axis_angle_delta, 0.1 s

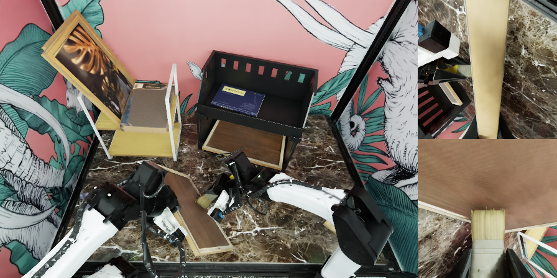R 265 37 102, 14 62 -77, 36 69 63, 37. L 175 150 194, 29 -44 -85, -44 73 -53, 14. Camera -120 52 880, 63 0 -77, 1 -100 0

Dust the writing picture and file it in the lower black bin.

right position: -4.8 -2.2 -0.1; rotation: 0.24 0.75 0.62 2.1; gripper: 0.0
left position: 0.2 0.1 -0.2; rotation: 0.63 -0.60 0.49 0.5; gripper: 0.0
